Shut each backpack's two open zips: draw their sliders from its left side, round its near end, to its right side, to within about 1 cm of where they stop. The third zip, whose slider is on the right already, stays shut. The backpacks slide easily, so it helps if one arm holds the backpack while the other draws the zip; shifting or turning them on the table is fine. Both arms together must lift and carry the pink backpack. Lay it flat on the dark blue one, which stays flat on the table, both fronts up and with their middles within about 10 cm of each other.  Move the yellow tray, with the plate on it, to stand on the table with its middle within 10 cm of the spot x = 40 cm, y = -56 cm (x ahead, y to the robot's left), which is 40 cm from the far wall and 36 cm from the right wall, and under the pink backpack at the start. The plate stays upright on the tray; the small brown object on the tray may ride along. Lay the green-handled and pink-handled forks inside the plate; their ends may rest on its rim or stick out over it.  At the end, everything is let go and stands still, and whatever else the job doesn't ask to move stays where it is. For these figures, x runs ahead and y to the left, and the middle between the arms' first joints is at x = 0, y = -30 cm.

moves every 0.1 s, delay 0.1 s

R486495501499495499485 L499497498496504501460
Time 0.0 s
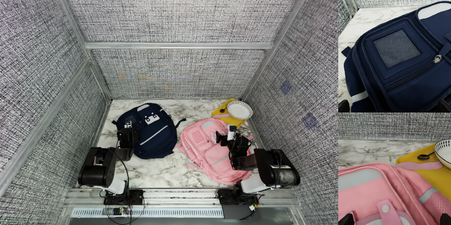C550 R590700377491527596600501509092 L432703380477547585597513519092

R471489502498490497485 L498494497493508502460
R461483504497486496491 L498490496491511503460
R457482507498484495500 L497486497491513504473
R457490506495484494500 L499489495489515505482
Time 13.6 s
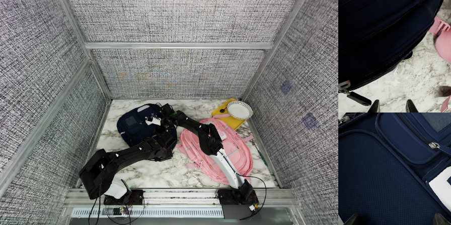C550 R471713388428570503502498600078 L496705337525595521594472517028

R522558481489501483500 L460485508495495502500
R522559481489501483500 L455492509494495502500
R522558481489501483500 L456498508494498502500
R522558481489501483500 L455503507494499502500
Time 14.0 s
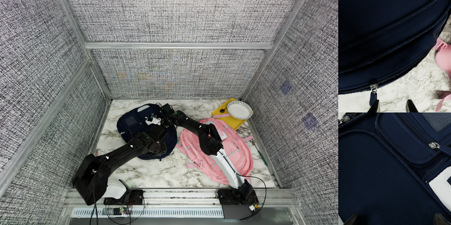C550 R471713388428570503502498600078 L484700343524595521592471527028

R522558481489501483500 L455504508494499501500
R522558481489501483500 L456504507494500500500
R522558481489501483500 L458504507494500500500
R522558481489501483500 L459504507494500500500
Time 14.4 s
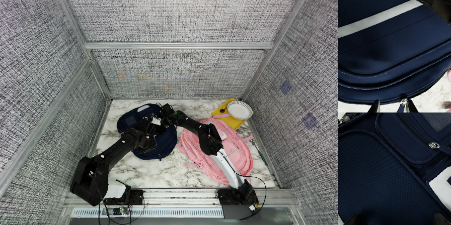C550 R471713388428570503502498600078 L469700348523595520589471535028

R522558481489501483500 L460503508494501499500
R522558481489501483500 L461505509493500499500
R522558481489501483500 L460506508493500499500
R522558481489501483500 L462506507493501498500
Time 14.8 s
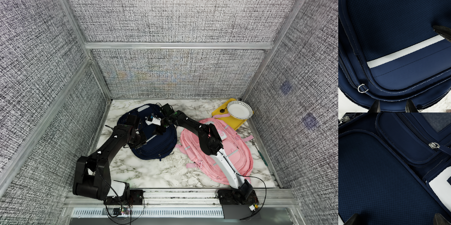C550 R471713388428570503502498600078 L456700354523595519586471541028

R522558481489501483500 L465506506493501498500
R522558481489501483500 L476506502494502498500
R522558481489501483500 L481508499494502498500
R522558481489501483500 L484509498494502498500
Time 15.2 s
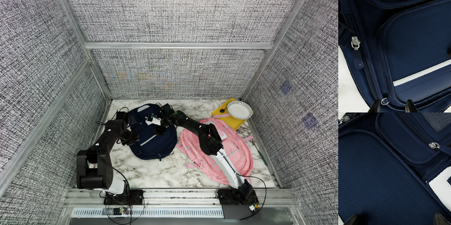C550 R471713388428570503502498600078 L446700358524596518585471545028

R522558481489501483500 L483509499494501498500
R522558481489501483500 L485509499495501498500
R522558481489501483500 L488508498495501498500
R522558481489501483500 L491508497495501498500
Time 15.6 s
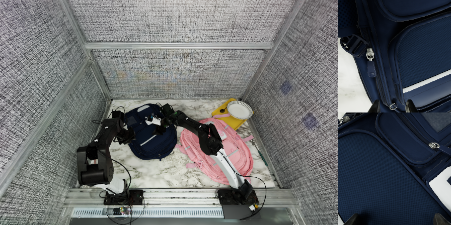C550 R471713388428570503502498600078 L441701360524596517584471546028

R522558481489501483500 L492508497495501498500
R522558481489501483500 L492508496495501498500
R522558481489501483500 L492507496495501498500
R522558481489501483500 L492507496495501498500
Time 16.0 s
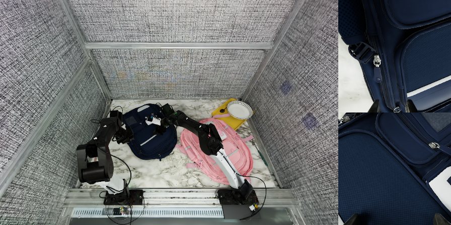C550 R471713388428570503502498600078 L438701361524596516583471547028

R522558481489501483500 L495507495496501498500
R522559481489501483500 L498507494496501498500
R522558481489501483500 L500506493496501498500
R522558481489501483500 L500506493496501498500
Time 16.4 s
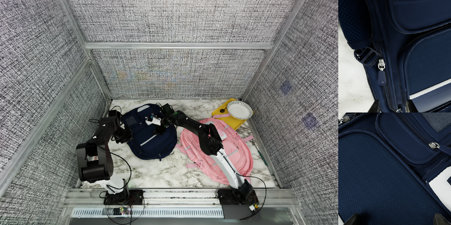C550 R471713388428570503502498600078 L437702361525596516583471548028

R522558481489501483500 L500507493495501498500
R522558481489501483500 L500507493495501498500
R522558481489501483500 L500506493496501499500
R522558481489501483500 L500503495
R522558481489501483500 L500501497
R522558481489501483500
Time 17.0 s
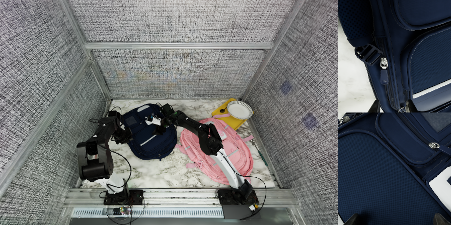C550 R471713388428570503502498600078 L437703360526596513583471548028

R522558481489501483500
R522558481489501483500
R522558481489501483500
R522558481489501483500 L501511499
R522558481489501483500 L502519499
R522558481489501483500 L502524498
R522558481489501483500 L502524500
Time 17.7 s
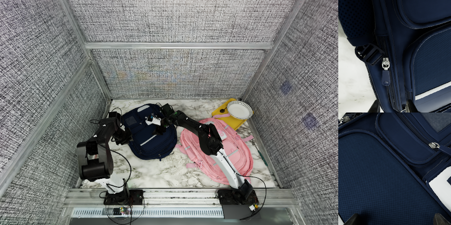C550 R471713388428570503502498600078 L437707359526596511583472548028

R522558481489501483500 L501517503
R522558481489501483500 L501514504
R522558481489501483500 L501513503
R522558481489501483500 L501513501
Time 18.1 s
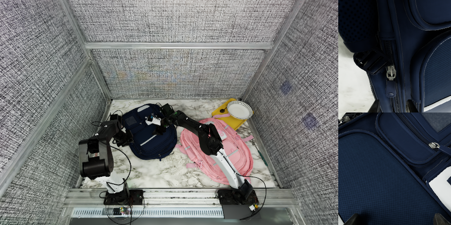C550 R471713388428570503502498600078 L437711359526596512583472548028

R522559481489501483500 L501514500
R522558481489501483500 L501511500
R522558481489501483500 L502511501
R522558481489501483500 L502511501
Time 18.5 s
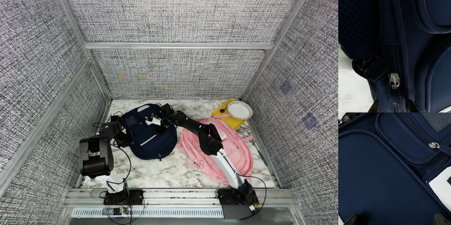C550 R471713388428570503502498600078 L437713359526596512583471548028

R522558481489501483500 L502509500
R522558481489501483500 L501507499
R522558481489501483500 L501505499
R522558481489501483500 L501505499
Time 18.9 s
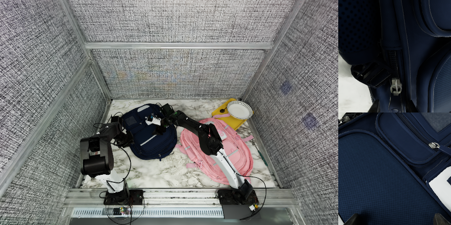C550 R471713388428570503502498600078 L437714360526596513583471548028

R522558481489501483500 L502505498
R522558481489501483500 L502505498
R522558481489501483500 L501504498
R522558481489501483500 L500502500
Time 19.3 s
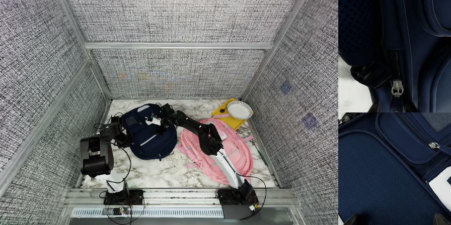C550 R471713388428570503502498600078 L437715359526596513583471548028

R522558481489501483500
R522558481489501483500
R522558481489501483500
R522558481489501483500
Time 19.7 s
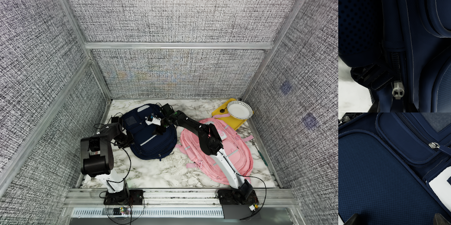C550 R471713388428570503502498600078 L437716360526596513583471548028

R522558481489501483500 L500500499500500500472
R522558481489501483500 L500500499500500500472
R522558481489501483500 L500500499500500500489
R522558481489501483500 L500500500500500500489
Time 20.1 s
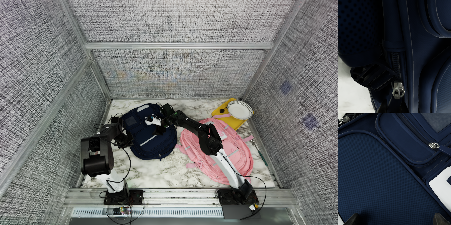C550 R471713388428570503502498600078 L437716360526596513583471548012

R522559481489501483500 L500500500500500500489
R522558481489501483500
R522558481489501483500
R522558481489501483500 L500494499
R522558481489501483500 L500488499
R522558481489501483500 L502485493501506504490
R522558481489501483500 L505482489503511507490
R522558481489501483500 L511480478504514510490
R522558481489501483500 L517483468503516511490
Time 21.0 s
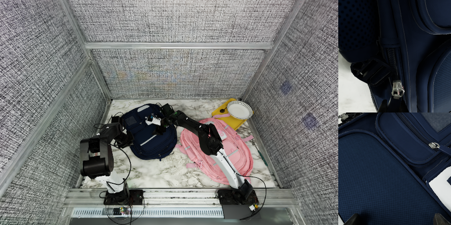C550 R471713388428570503502498600078 L438713359522597515586474543012

R522558481489501483500 L522489461501515510490
R522558481489501483500 L523494460499513509490
R522558481489501483500 L524496460497508507490
R522558481489501483500 L524497461497504506490
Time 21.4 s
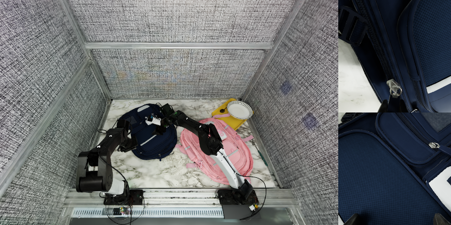C550 R471713388428570503502498600078 L447711347515598515593481530011

R522558481489501483500 L526497464497498505490
R522558481489501483500 L528497468498494504490
R522558481489501483500 L531496475498490502490
R522558481489501483500 L533495482500486501490
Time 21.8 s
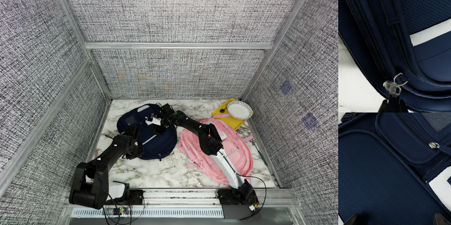C550 R471713388428570503502498600078 L456711337513598512594484531011

R522558481489501483500 L535495491502485501490
R522558481489501483500 L535495497504484501490
R522558481489501483500 L534495504506485500490
R522558481489501483500 L534495510506486500490
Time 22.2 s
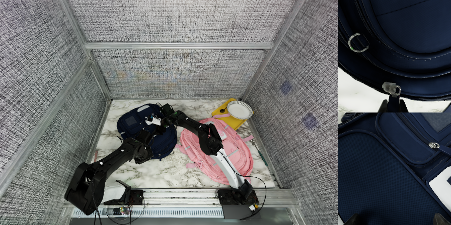C550 R471713388428570503502498600078 L468711333511598514590484539011

R522558481489501483500 L523495511505489500490
R522558481489501483500 L523492516507492499490
R522558481489501483500 L521490518508494500490
R522558481489501483500 L524490520509496500490
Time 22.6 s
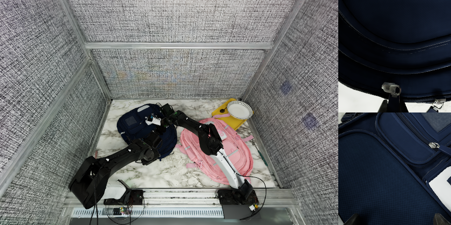C550 R471713388428570503502498600078 L475712334510598516587484547011

R522558481489501483500 L519490519508497500490
R522558481489501483500 L516490520509498499490
R522558481489501483500 L516489520509499499490
R522558481489501483500 L518488521510499499490
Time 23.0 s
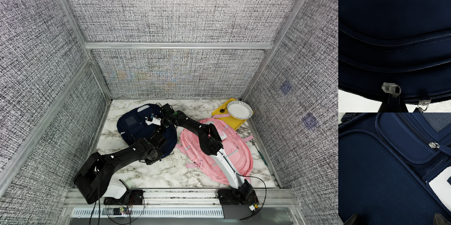C550 R471713388428570503502498600078 L479712335508598517586484548011

R522558481489501483500 L519488522510500499490
R522558481489501483500 L519488523511500498490
R521558481489501483500 L519487524511500498490
R520557480490501483500 L519486525512500498490
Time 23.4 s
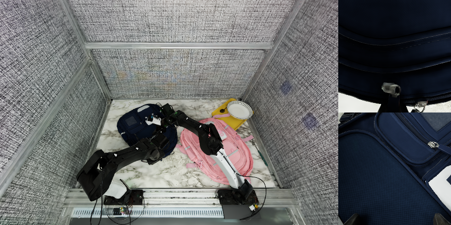C550 R472713388429570503502499600078 L481713335507598518586485549011

R520557480490501483500 L519485525511500497490
R519557480489501484500 L517485524511501497490
R519556480489500484500 L515484524511501497490
R519556480489500484500 L515484523511501497490
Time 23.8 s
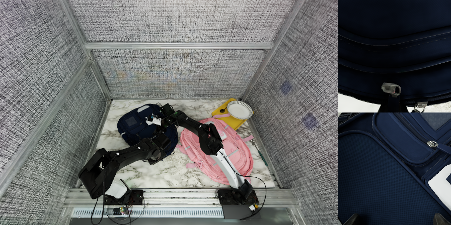C550 R472713388429571503503499600078 L482714336506598518586485549011

R519555480489500484500 L515484523511501497490
R519555480489500484500 L514484523511501496490
R518555479489500484500 L513484522511500496490
R517555478489500485500 L511485520510500496490
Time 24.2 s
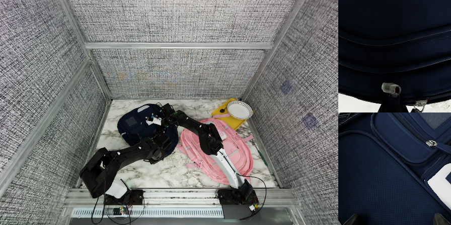C550 R473713389430571504503498600077 L483713337506598520587485548011

R517555478489500485500 L511486519509500496490
R517556477489500485500 L510489516508500495490
R517556477489500485500 L507493511505499496490
R517556477489500485500 L502497505503499498490
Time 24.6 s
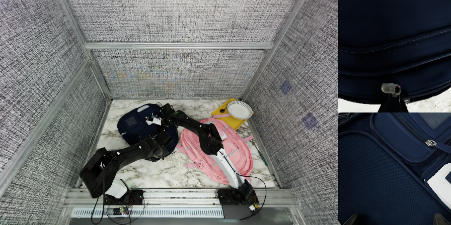C550 R472713389429571504504498600077 L486710341508596526587480546011

R518556477489500484500 L501498502
R518556477489500484500
R518555477489500484500 L496500498
R518556477489500484500 L494502495
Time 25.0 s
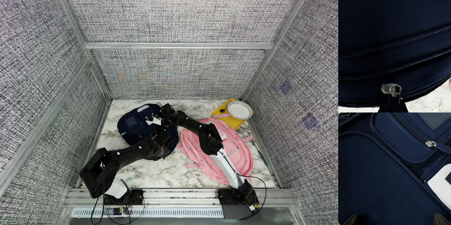C550 R472713389429571504503498600077 L488710342511595529586476545011

R518555477489500484500 L494502495
R518555477489500484500 L494502495498499502490
R518555477489500484500 L494503495498499502490
R518556477489500484500 L494503496498499502490
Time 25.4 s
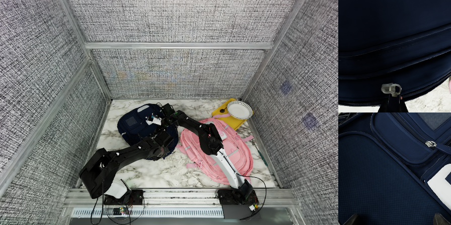C550 R472713389429571504503498600077 L487709342511595529586476545011

R518556477489500484500 L495504496497499502490
R518555477489500484500 L495504496497499502490
R518555477489500484500 L495504496498499502490
R515542481491500487500 L498503498499500501490
R512529485492500489500 L502502500500501500490
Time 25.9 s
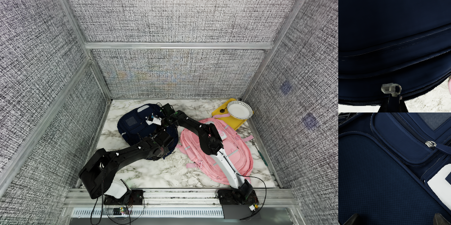C550 R472713389429570504503498600077 L487709342511595529586476545011

R509516488494500492500 L502502500500501500518
R506504492496500495500 L501502500500501500518
R503491496498500497500 L501501500500501500515
R500479500500500500500 L500502494496502501500
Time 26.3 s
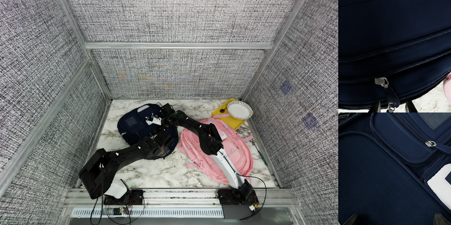C550 R473713389430571504504498600077 L488708345512593535585473545028

R510480495497504499460 L500501490494502501500
R519483491495508498460 L500499488493503501500
R529485487493511497469 L489499486494511502540
R530478489494513498490 L477501484495519504540
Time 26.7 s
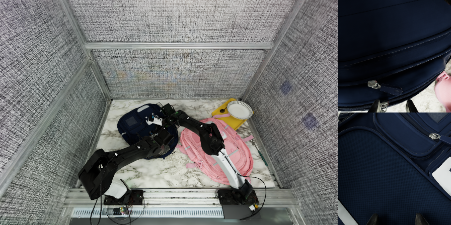C550 R477712385433574503508503600034 L488704347513592537585470544046

R532479492494515498494 L469504482495526505530
R531480495494516498500 L468510477494532506510
R530480495494516499500 L471514474493535507505
R530479494494516499500 L475514473492538506500
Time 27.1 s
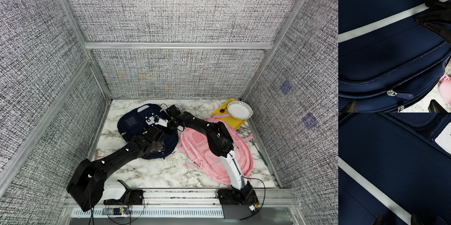C550 R487711381437578506522510597029 L476700349516590542591471528076

R530479493494516499500 L477513473493539505500
R530479493494516499500 L479512473493540504500
R531480493494516498500 L480513473493540503500
R531482493494516498500 L483512474493541502500
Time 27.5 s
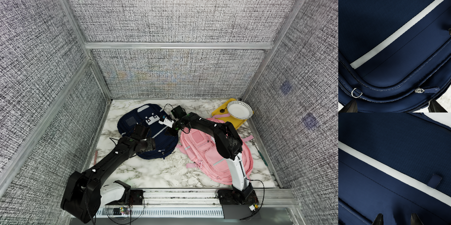C550 R497708377441580509536515592029 L464698350519589541597477504076

R532484491494516498500 L486512477493541501500
R532485488493516497500 L489509481494542500500
R526486482493516497500 L495506491495542498500
R521485477492516497500 L500504500496542497500
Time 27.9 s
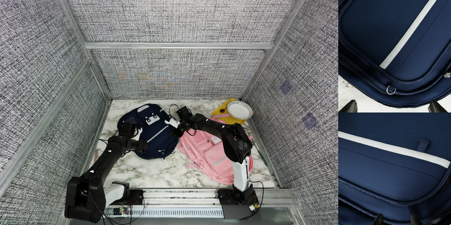C550 R506706374446583513549519585029 L453699350523591534596485477076

R509488472492516497500 L507504507497542495500
R499489470492516497500 L511504510497541494500
R488492468491515496500 L515504512498539493500
R484494469491516496500 L517504513498538493500
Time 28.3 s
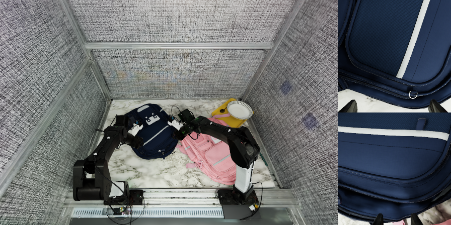C550 R506704366450585514561523576029 L450698360528592527585489448076

R485494472491518496500 L520505512498537493500
R486492475491519496500 L522505512497536492500
R485490476491519496500 L526506511497536492500
R484488477492519496500 L530507509496535492500
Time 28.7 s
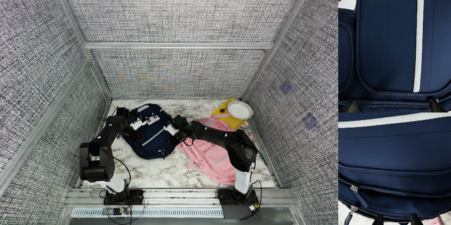C550 R500705356457589513572526565029 L450698371532592522566495425076

R482489478492518496500 L536508505496535492500
R483493477492518496500 L540508502495534492500
R484498477491519495500 L547509498494534492500
R485503476490519493500 L548509495494534492500
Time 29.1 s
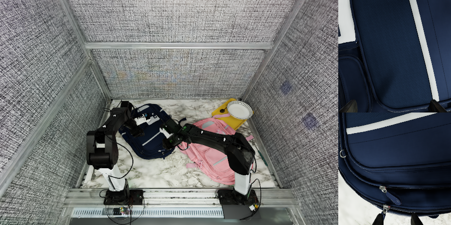C550 R493701348459590513580529553029 L456698379534593516543500409076

R485504476490519493500 L549510492493533492500
R486504476490518493500 L548511491493533492500
R487504475490518493500 L547512490492533492500
R487504476491518492500 L546512489492532493500
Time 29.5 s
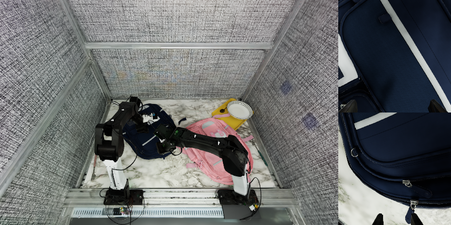C550 R485702340464593510587530538029 L466698385536593511515506401076

R489509478491519492500 L546513488491532493500
R492514480491519492500 L545512487491532494500
R500514488493514493500 L535517482490524494500
R504509495496510494500 L524522476488516494500
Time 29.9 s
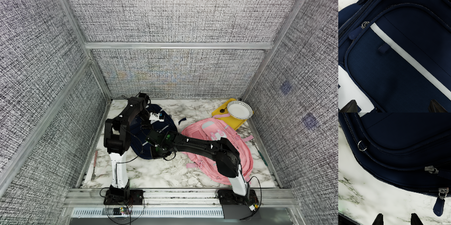C550 R480705333469595507593528523029 L476698391536593505488510401076

R505503500498506495500 L516525472486510494500
R504500501500504497500 L513528473486507494500
R503501501500503497500 L513533473485505494500
R504502501500502497500 L513536474485505494500
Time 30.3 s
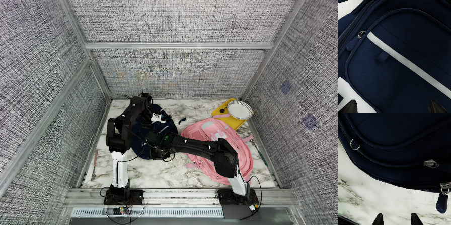C550 R481705333471595507594527519029 L477701389536593503484510402076

R504502500500502497500 L514537476486504494500
R502501500 L514537477487504493500
L512536475486504495500
L510534474486504496500
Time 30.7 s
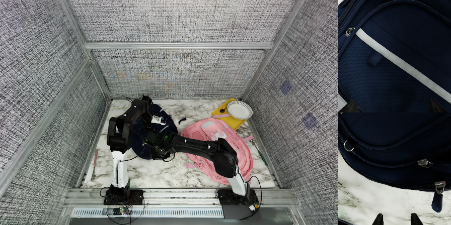C550 R482705334474596508595525517029 L477707389536593502484509402076

L503542470483504500500
L498548465481504503500
L499545465480504503500
L492538466482503503500
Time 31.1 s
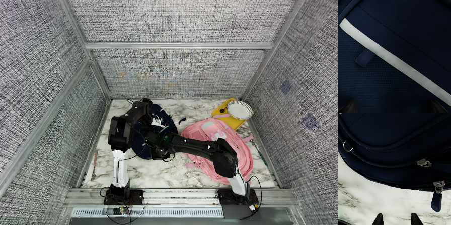C550 R482705333474596508595525517029 L476712389533594500483506402076

L485537466482503505500
L480538465481503506500
L477538464481503507500
L474538464481503507500
